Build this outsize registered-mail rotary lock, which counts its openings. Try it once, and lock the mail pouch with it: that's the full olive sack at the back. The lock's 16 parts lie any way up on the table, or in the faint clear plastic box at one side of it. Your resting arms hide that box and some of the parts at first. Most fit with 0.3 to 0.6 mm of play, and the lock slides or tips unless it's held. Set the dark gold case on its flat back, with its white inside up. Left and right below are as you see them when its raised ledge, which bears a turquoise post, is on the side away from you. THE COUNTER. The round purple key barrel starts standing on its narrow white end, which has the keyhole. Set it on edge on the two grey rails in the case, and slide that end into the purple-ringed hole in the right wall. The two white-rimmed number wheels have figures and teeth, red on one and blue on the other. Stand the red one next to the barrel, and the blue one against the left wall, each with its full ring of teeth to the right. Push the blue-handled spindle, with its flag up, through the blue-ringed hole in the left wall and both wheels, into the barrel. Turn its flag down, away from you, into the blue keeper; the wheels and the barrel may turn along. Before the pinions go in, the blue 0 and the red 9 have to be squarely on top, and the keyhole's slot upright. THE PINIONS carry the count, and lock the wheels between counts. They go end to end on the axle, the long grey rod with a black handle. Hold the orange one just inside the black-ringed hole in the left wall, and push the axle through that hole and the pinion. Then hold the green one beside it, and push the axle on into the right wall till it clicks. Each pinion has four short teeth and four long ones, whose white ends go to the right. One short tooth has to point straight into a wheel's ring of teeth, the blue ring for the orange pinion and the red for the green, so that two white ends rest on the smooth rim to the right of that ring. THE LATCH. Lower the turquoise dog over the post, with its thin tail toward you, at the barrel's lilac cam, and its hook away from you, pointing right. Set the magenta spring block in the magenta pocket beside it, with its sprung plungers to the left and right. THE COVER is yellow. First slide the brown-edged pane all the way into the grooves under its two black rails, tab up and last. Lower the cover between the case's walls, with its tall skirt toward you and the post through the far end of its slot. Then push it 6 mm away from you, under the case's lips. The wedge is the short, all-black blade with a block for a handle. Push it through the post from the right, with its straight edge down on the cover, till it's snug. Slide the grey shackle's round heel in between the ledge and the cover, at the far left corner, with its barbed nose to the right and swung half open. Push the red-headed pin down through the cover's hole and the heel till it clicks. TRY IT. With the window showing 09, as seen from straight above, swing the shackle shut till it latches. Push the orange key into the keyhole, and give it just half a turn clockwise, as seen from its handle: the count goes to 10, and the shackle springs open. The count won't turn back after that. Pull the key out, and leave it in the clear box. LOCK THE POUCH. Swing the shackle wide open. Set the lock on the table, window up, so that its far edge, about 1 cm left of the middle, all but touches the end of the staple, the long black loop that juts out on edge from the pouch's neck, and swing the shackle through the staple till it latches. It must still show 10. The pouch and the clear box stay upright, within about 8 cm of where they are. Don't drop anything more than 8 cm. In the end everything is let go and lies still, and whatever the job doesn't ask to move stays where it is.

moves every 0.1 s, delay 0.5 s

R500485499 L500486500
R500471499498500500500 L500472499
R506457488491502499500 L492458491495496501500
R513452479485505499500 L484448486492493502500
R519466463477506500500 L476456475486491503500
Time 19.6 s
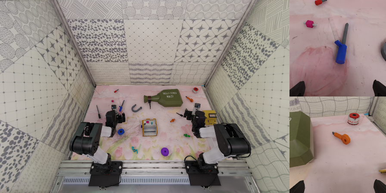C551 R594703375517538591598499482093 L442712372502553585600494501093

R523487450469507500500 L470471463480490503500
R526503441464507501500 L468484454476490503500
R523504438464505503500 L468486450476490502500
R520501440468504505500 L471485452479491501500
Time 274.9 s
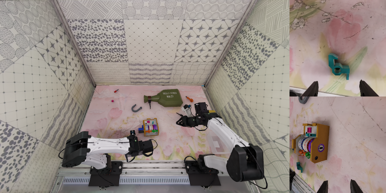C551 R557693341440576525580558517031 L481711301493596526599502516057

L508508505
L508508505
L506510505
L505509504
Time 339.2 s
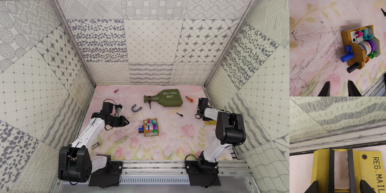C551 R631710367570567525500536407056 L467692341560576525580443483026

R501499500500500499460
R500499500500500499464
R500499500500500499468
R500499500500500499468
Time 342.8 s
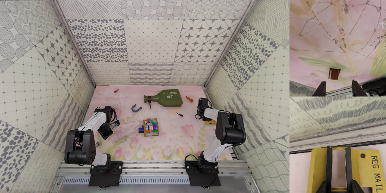C551 R631711367570567526500535407034 L424709321471594480567504426037

L486500489491506506500
L486500490492506506500
L488499492494504505500
L491498494495503504500
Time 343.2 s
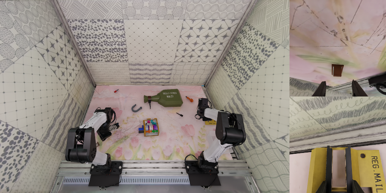C551 R631711367570567526500535406034 L421710319466591476562503421037

L493497496497501503500
L494498496497501503500
L494498496498500502500
L495498496498500502500
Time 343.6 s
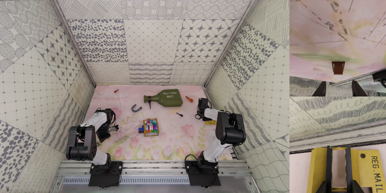C551 R631711367570567526500535406034 L419711317461588473557500418037

L496498496
L497498496
L498499496
L499499496
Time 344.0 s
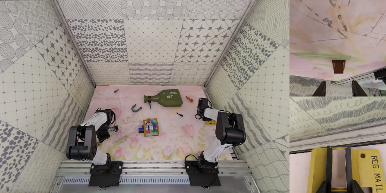C551 R631711367570567526500535406034 L418711317459587473556500417037

L500499497
L501499498
hold
hold
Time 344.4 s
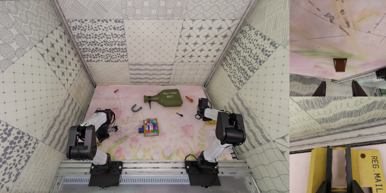C551 R631711367570567525500535406034 L417710317458587472556500417037

hold
hold
hold
L498506499
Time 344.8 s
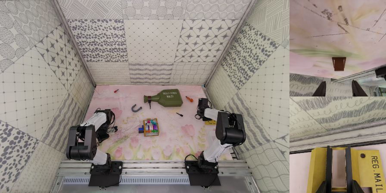C551 R631711367570567525500535406034 L417710316458586471556499417037

L495511498
L493515497501499500500
L493514501
L495510505
L495509506
L495510505
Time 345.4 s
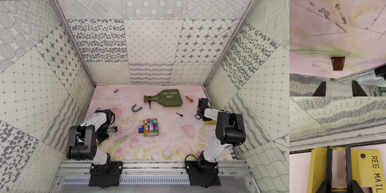C551 R631711367570567525500535406034 L417711315458586470556498417037

L494511503
L495509504
L496508505
L496508505
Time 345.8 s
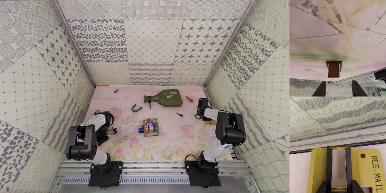C551 R631711367570567525500535406034 L415714313459586469557498418037

L497507504
L497505505
L498503506
L498503505
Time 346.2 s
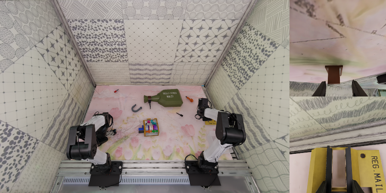C551 R631711367570567525500535406034 L414716313459586469557498418037

L498502505
L498502505
L498502504
L499502503
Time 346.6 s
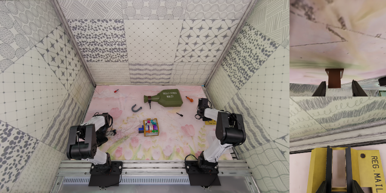C551 R631711367570567525500535406034 L414717312459586469557498418037

hold
hold
hold
hold
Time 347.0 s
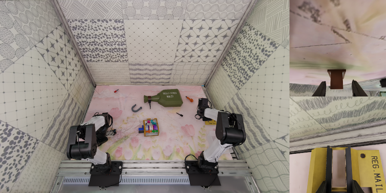C551 R631711367570567525500535406034 L414718313459586471557499418037

hold
L500500499499499500463
L500500499499499500463
L500499499500499500485
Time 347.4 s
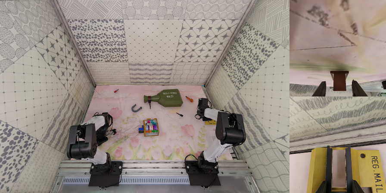C551 R631711367570567525500535406034 L413718314459586471557500418037

L500500500500499499486
L500500500500499499486
L501500500500499499486
hold
hold
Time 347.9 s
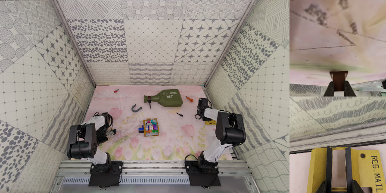C551 R631711367570567525500535406034 L413718314458586471556499417015

hold
hold
R500496500 L501495500
R500492501 L500491499
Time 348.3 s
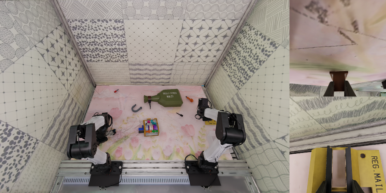C551 R631710367570567526500535406034 L413718313459586470557499418015

R500478500 L500476500
R500467500 L499462500
R496462499498493499490 L506462506507496501490
R492464497495486499490 L514469507512492501490
R483475495491479498490 L520478507515487500490
R477483497489475498490 L524482511519484499490
R471490498489473497490 L524482515522481499490
R466496497488472497490 L524483517523480498490
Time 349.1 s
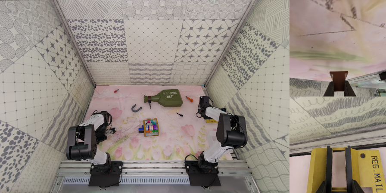C551 R631701368570565529501539408034 L413710315459587472558501419015

R464498497489471496490 L524483518523479497490
R463498498490472495490 L524483519524478496490
R463498498491472494490 L525482521524478494490
R462497500492472494490 L525482522525478493490
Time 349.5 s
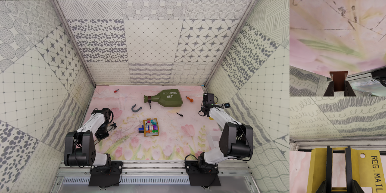C551 R627689368566563540521536409034 L419706318462590481567512427015

R462498499492472493490 L526481523525478492490
R461498500493473492490 L527481524525479491490
R460499499494473492490 L527480527525479489490
R460500499495473491490 L527480529526479488490
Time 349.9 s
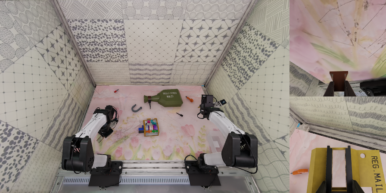C551 R617684367557563553546528416034 L426702323467594492579523443015

R460500499496474491490 L527479530526479486490
R459498501497474490490 L529478530525479485490
R459497503498474490490 L529477531525479484490
R459496503500474490490 L530476532525479483490
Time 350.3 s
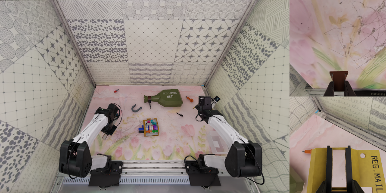C551 R605680367546561564569521431034 L434698327473596504589526463015

R459496503501474490490 L530475532524480481490
R458496503502474489490 L531473533524480480490
R457495504503475489490 L532472534524481479490
R457495504504475489490 L532471534523481478490
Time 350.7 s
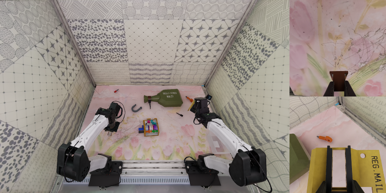C551 R595678366536559572584512448034 L440696332480597515596522483015

R457495504505475489490 L532470534522482476490
R458495504506475489490 L533468534522482475490
R457494504507475489490 L534466534522484474490
R456494504508476489490 L535464534521484473490
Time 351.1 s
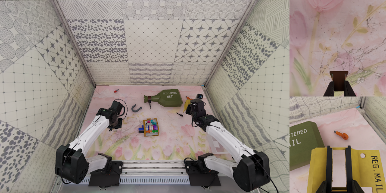C551 R582676365522556580596500474034 L448692338491596528600508505015

R456493504509476489490 L534464534520485472490
R456493504510476489490 L535463534519486471490
R456494504510476488490 L535463533518487470490
R455496504511476488490 L536463533517488470490
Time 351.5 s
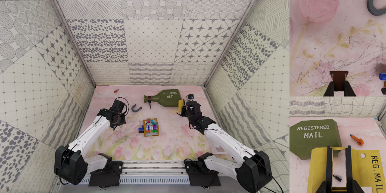C551 R570674365509551585599488497034 L456689344502592539597488522015

R454498504511476488490 L536463532515489469490
R455499504511476488490 L536464531513490469490
R455499503512477488490 L536466531512491468490
R455498503514477488490 L537466530511492468490
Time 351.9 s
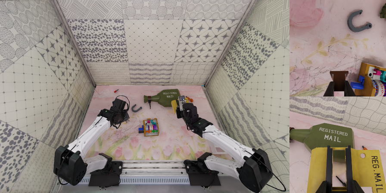C551 R559672365495544589595475518034 L464685350515585550587465534015

R455499502515477488490 L538465530510493467490
R456499501515477489490 L538465528509494467490
R457498501516477489490 L536467525508495470490
R458498500517477490490 L535468522507497472490
